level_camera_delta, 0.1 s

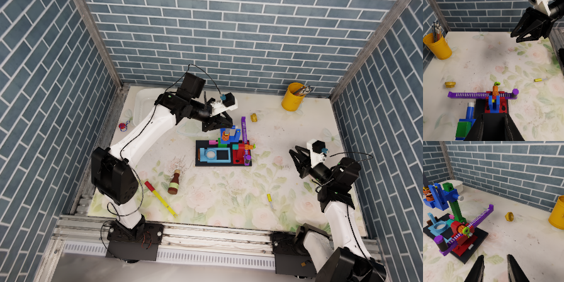R 326 714 382, -52 21 83, 85 0 53, 26. L 73 630 449, 84 54 4, 3 4 -100, 22. Camera 911, 2 86 51, 100 -2 0

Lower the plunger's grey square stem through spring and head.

R500500500500500500501 L499503501500500500490
